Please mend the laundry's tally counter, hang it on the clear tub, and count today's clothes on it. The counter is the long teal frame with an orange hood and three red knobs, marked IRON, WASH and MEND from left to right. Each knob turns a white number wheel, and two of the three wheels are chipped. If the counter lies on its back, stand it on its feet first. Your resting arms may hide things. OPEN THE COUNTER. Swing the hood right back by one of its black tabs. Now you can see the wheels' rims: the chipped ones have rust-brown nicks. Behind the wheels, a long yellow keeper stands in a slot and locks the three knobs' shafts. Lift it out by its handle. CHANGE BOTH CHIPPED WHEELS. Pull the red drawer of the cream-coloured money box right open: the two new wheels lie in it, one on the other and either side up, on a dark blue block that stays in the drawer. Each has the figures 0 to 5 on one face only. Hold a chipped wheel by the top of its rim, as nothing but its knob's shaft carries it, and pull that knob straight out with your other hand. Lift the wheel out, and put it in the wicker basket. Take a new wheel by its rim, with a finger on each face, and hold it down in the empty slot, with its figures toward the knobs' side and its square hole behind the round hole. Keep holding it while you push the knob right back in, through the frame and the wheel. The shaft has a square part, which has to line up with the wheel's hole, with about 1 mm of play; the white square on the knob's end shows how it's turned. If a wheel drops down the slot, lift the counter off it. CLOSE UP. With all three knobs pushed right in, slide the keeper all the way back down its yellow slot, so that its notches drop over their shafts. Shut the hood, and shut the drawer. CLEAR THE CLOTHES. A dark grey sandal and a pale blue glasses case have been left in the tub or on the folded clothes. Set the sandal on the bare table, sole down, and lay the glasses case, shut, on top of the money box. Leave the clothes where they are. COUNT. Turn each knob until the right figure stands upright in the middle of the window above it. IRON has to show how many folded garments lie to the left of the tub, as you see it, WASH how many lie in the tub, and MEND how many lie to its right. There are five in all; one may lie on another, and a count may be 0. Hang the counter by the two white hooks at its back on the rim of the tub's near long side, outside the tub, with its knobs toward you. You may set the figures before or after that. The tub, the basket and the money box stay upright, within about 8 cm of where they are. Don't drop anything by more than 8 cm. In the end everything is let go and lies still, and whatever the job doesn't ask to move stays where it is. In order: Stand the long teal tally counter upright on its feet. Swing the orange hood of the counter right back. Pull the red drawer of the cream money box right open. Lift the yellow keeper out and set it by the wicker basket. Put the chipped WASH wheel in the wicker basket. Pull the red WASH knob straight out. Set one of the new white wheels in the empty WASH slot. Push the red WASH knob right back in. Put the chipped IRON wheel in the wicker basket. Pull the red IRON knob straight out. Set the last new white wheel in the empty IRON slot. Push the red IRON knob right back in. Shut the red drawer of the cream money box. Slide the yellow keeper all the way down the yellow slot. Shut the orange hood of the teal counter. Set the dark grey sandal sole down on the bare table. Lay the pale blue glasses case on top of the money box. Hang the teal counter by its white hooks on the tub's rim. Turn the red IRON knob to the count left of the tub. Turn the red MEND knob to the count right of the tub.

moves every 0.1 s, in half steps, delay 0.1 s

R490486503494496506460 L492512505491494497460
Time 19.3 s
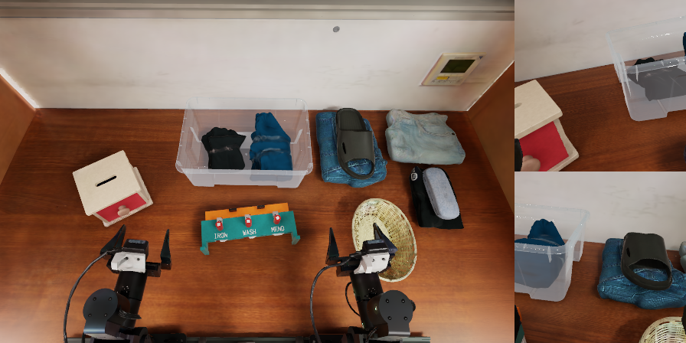C562 R557657301494507600599492507097 L438661301505510599598516493097

R480474503485492512460 L484526509481488493460
R459452508466486528464 L455546518466466481470
R443428511459482543482 L430546524461446471488
R432426522446486555492 L408542524464424470495
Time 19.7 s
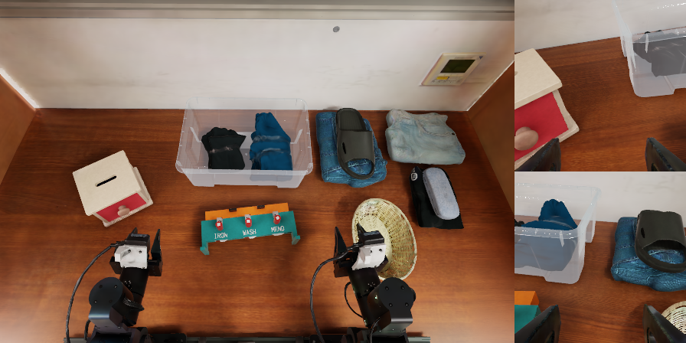C562 R552657302486528595599503514041 L433672303495531595599510502046

R426436529438490560500 L396538522470412472500
R412446536430496560500 L402522513484416479500
R407454541426502558500 L412504509499424485500
R399464544423510553500 L440484506509448493500
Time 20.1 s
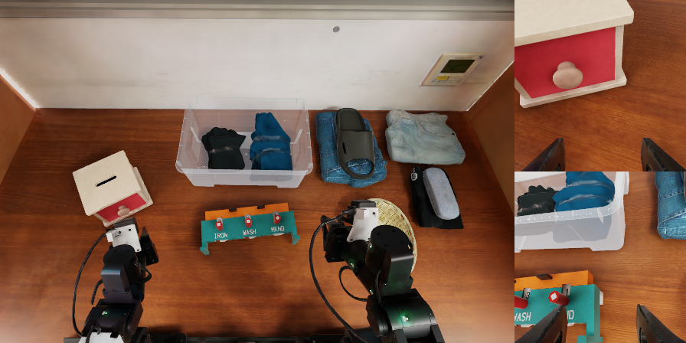C562 R540653306472562573594533509040 L420682305465552578592504538046

R395472545421516548500 L463472508512466496500
R387490542417522540500 L480470508511482498500
R381498542418528532500 L488470510511488500500
R375520534415534523500 L491472512511492500500
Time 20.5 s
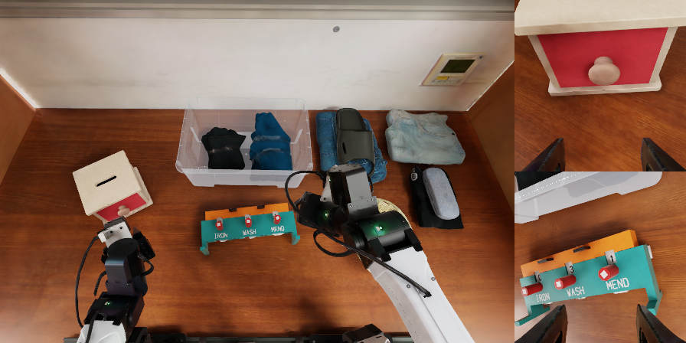C562 R524656313465587535588543480040 L416682304457551574587503549046

R373534529414538514500 L494472511509494499500
R376548513416542502500 L497478509506496500500
R380558502418544492500 L498488506
R406546489434542489500
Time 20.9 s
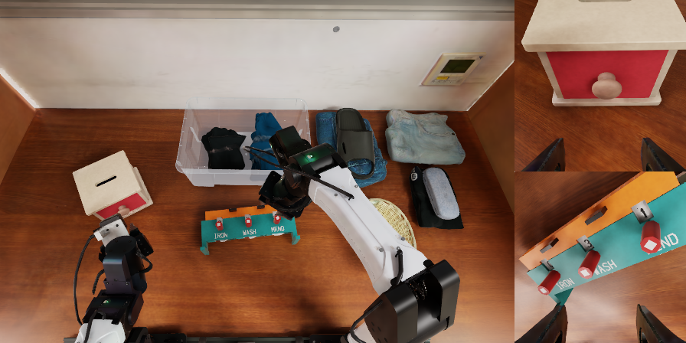C562 R506667314472596493583520448040 L415679306455548575586500552046

R431534486448540490500
R458506491472530496500
R470492500489518502500
R480486503496510505500
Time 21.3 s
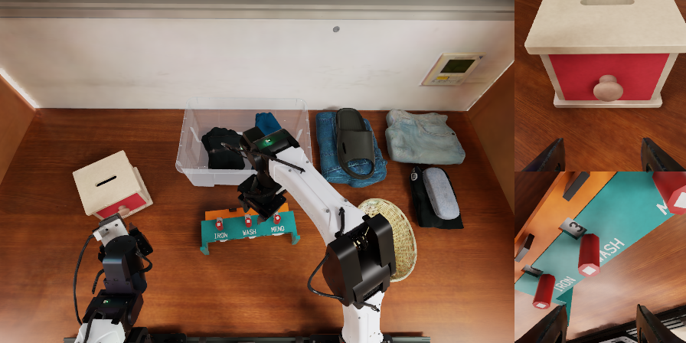C562 R499672312476594476575502433040 L415678306454548575586500552046

R482490502499506504500
R485492501
R485494501
R487496502
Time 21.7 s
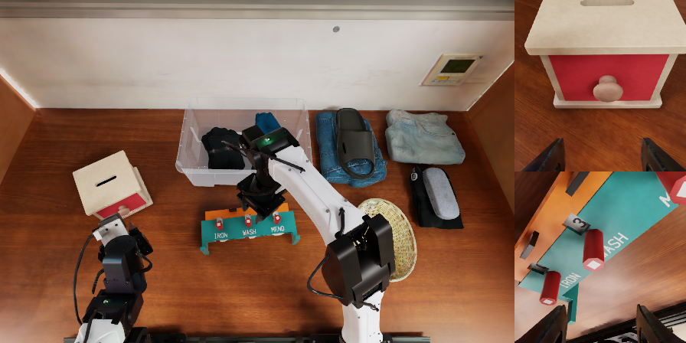C562 R498671312475594476573503432040 L415678306454548575586500552046

R491498501
R496500501
hold
hold
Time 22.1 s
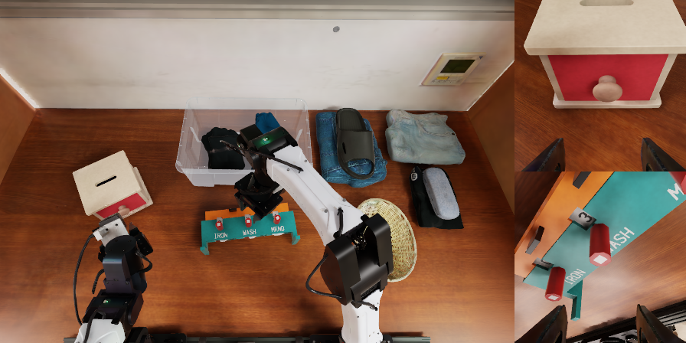C562 R497671312473593476573503431040 L415678306455548575586500552046

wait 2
R503518497498500499500
R505536493496500499500
R507552492
R507558492494498498500
R506548494
R508544495
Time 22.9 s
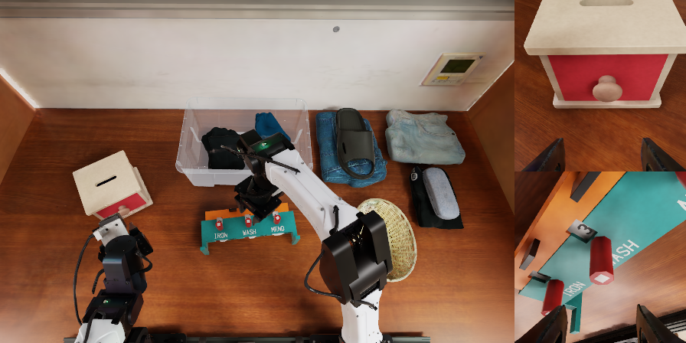C562 R497678313474593476573503431040 L415678306455548575586500552046

R508540495
R508538495
R509530493
R508528495
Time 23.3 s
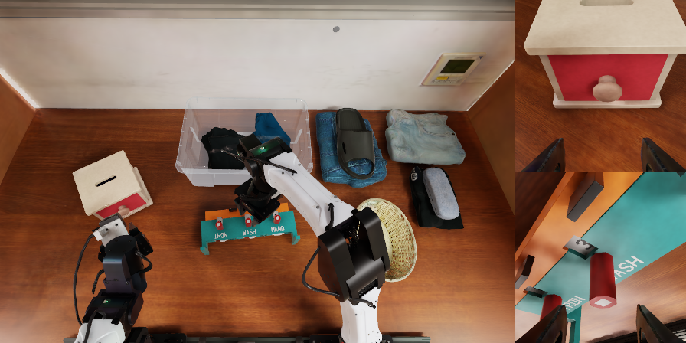C562 R496681313474593475573502431040 L415678306455548575586500552046

R508530496500500500500
R507532498
R510532495
R510524495
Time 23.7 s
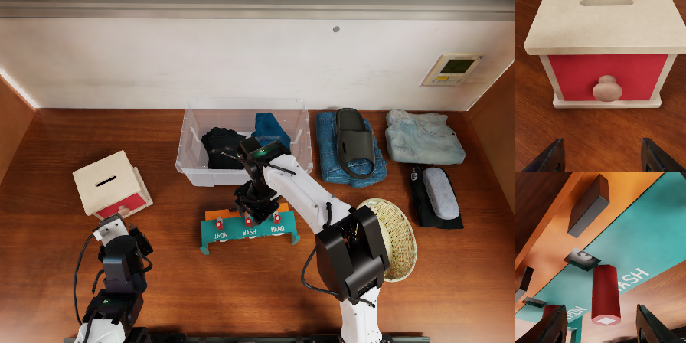C562 R496683314473593477572504431040 L415678306455548575586500552046

R511520493
R511518493
R510516495
R510516495
R510516495
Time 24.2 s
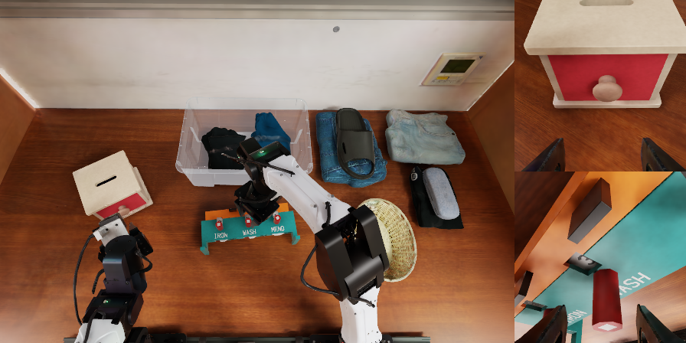C562 R496685313473593476573503431040 L415678306455548575586500552046

R508512495
R505508498
hold
hold
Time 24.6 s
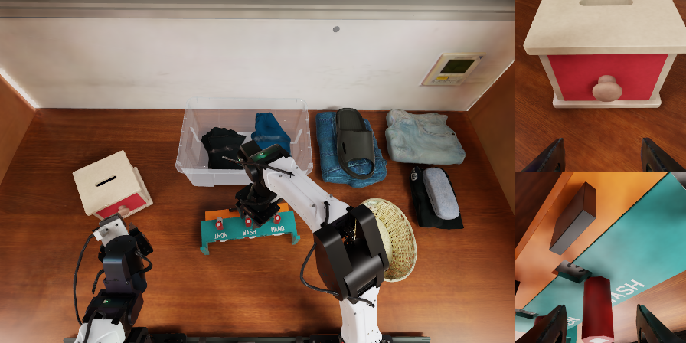C562 R497686312474593475573502432040 L416678306455548575586500552046

hold
hold
R503498497498500499468
R505498493496500499468
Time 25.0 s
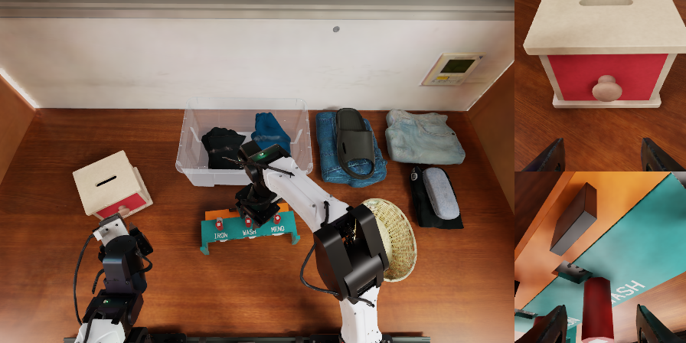C562 R497686312474593475573502432023 L416678306455548575586500552046

R506490489508500501486
R509484486521502501493
R514478484533502501493
R516472486541504498493
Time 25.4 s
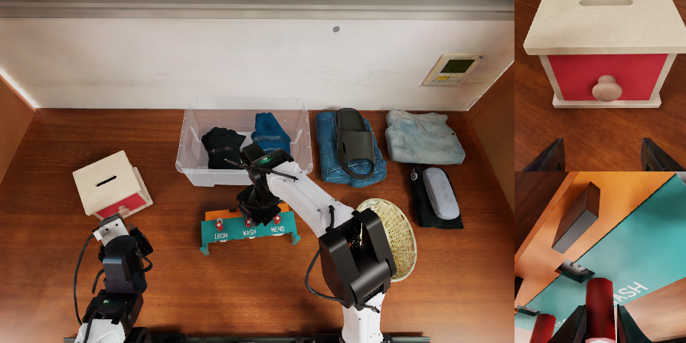C562 R497686312469593483572512432017 L416678306455548575586500552046

R517470489548506496490
R516472497555506494490
R516478504557508495490
R517482512560510494490
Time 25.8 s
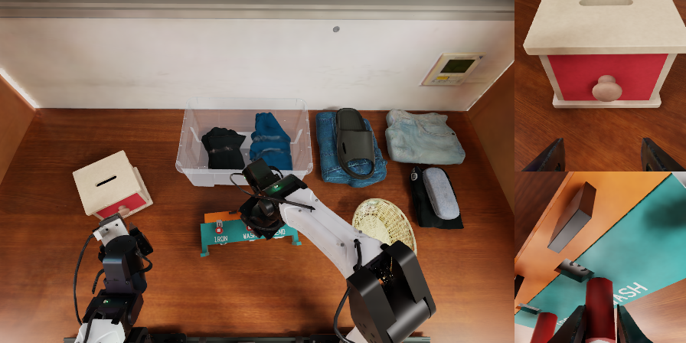C562 R497683307465594505571530436017 L416678306455548575586500552046

R517488519562512493490
R520494522564512489490
R524502521562514486490
R529510519560516486490
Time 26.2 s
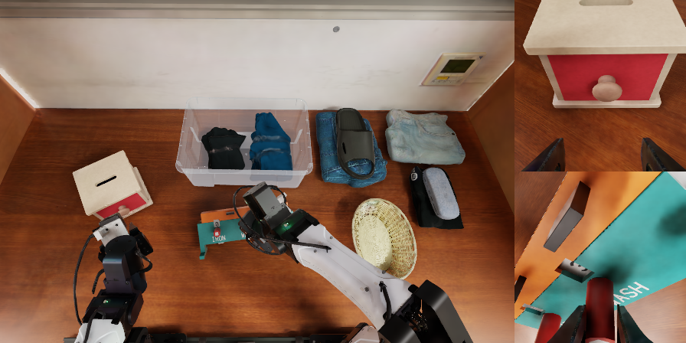C562 R495682307460585533568552448017 L416678306455548575586500552046

R536518517559518483490
R540528514556520480490
R500500500500500500490
R500500500500500500490
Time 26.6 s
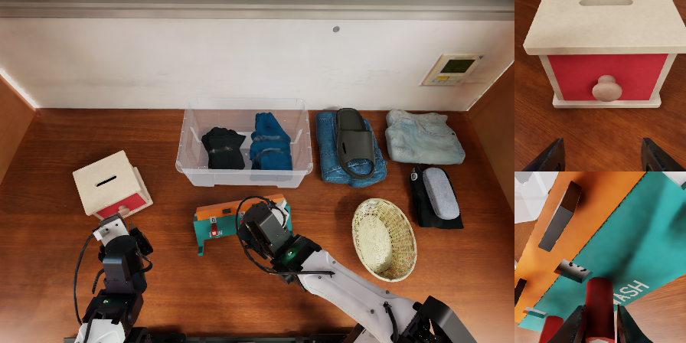C562 R494682308458575550565564459017 L416678306455548575586500552046

R495494502494498504490
R497500503
hold
hold
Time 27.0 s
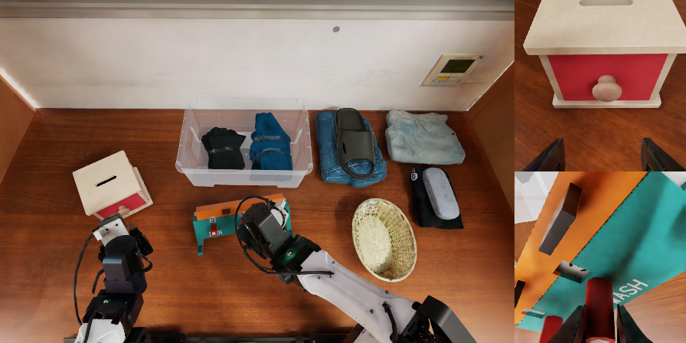C562 R494682309457576550565564458017 L416678306455548575586500552046

hold
R499488496
R500478494497498501490
R503480492506502500490
R505480491517504500490
R510490495526508499490
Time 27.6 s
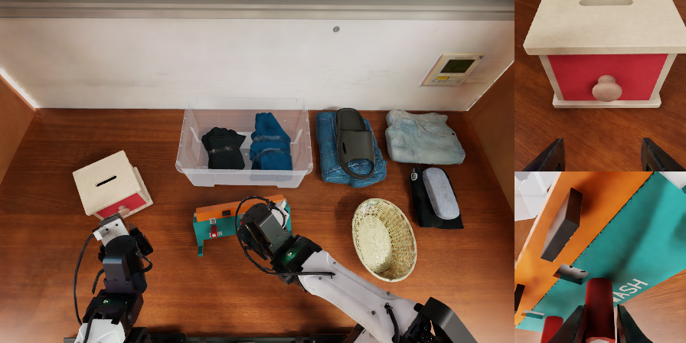C562 R494682308457575550565564459017 L416678306455548575586500552046

R513494500532512499490
R515498505537514498490
R519502507537516496490
R521508512537518492490
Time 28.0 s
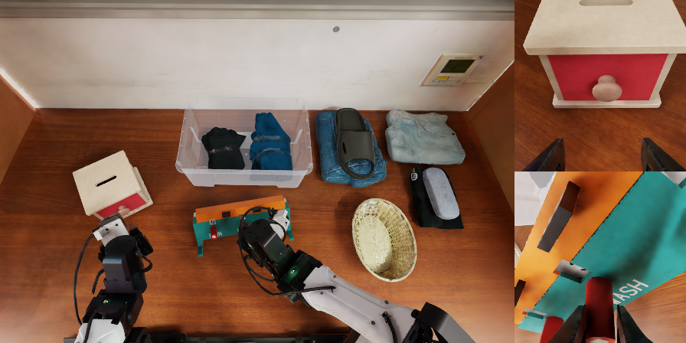C562 R494682307456564563561573469017 L416678306455548575586500552046

R526512516538520490490
R527518520538520488490
R531524520538522488490
R533528520537522486490
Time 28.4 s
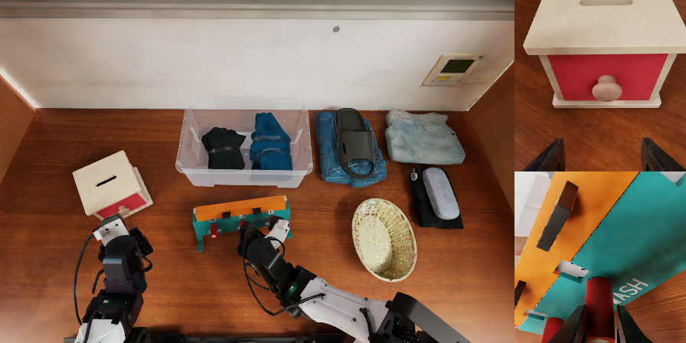C562 R493684309457548577557580482017 L416678306455548575586500552046

R534530519535524485490
R533528520535524485490
R532522522536524488490
R529514519529522489490
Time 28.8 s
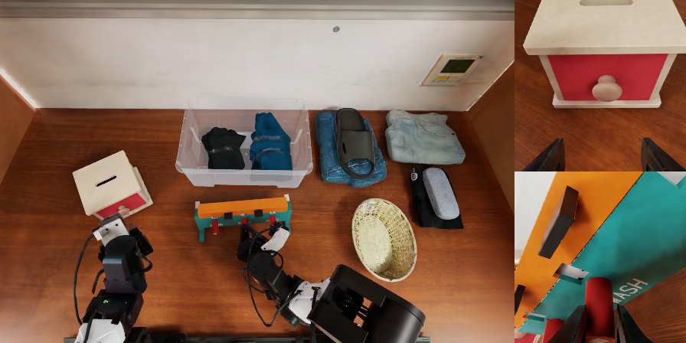C562 R494688311462530587555583496017 L416678306455548575586500552046

R526506516520520490490
R525506513512518491490
R523508513508516495490
R523506513506516496490
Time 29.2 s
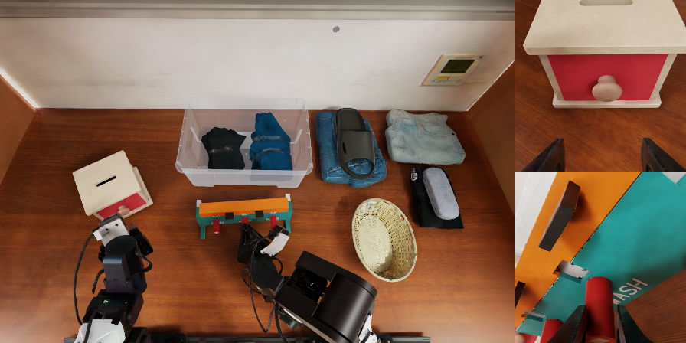C562 R494689311463523590556583502017 L416678306455548575586500552046

R521506512504516495490
R521504512502514494490
R521504512502514494490
R521504512502514494520
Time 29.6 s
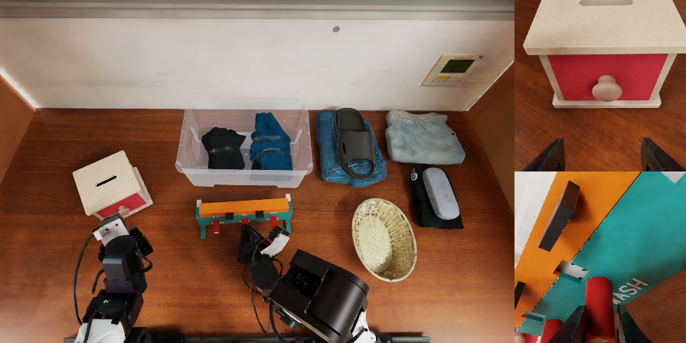C562 R494689311463522590556583503017 L416678306455548575586500552046

R519504511500512494520
R514500490501510496514
R497490467
R496480447
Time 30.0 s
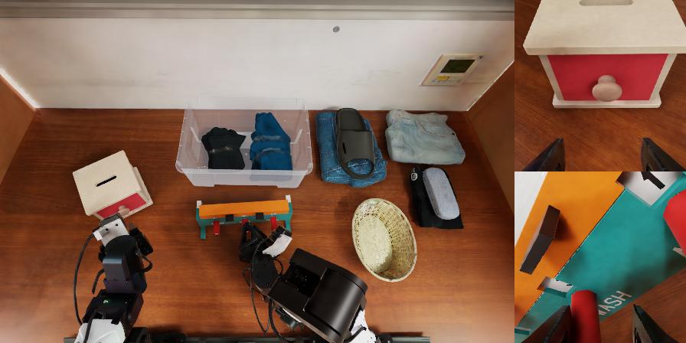C562 R497690311469523592559581499035 L416678306455548575586500552046

R497470437504500506500
R501452456503498499500
R504444476502496488500
R503436491504490482464
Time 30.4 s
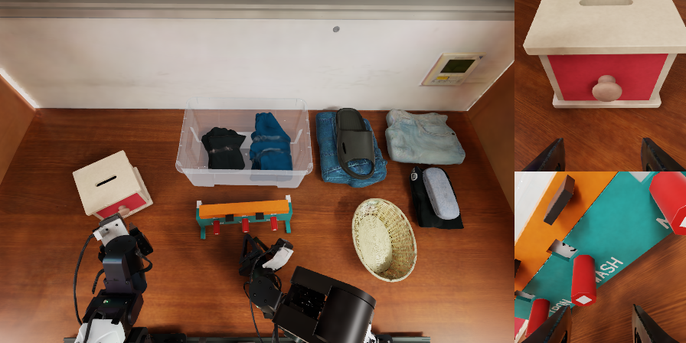C562 R499688304472527592566575498035 L416678306455548575586500552046

R498442493503484475464
R498456495500480466488
R491454497500478466500
R483448500501476468500
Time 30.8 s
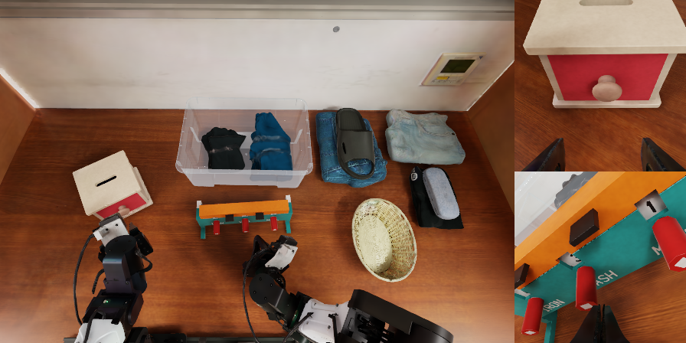C562 R503685302476537590582557499000 L416678306455548575586500552046

R475442504502474471500
R475440504502474471500
R475442504500472470500
R478440503500474470500
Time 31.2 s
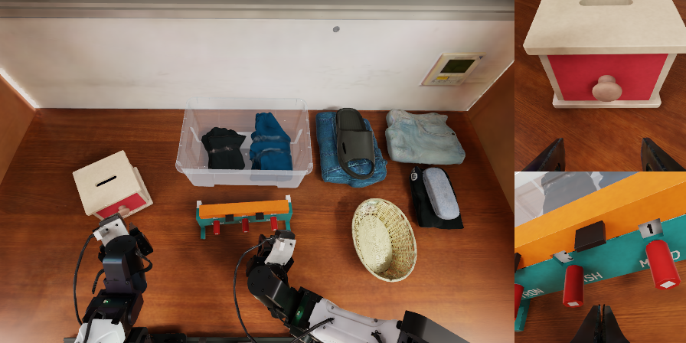C562 R505681302478546586594535505000 L416678306455548575586500552046

R478440503500474470500
R480442503498474470500
R482444504498474470500
R483448500498476471500
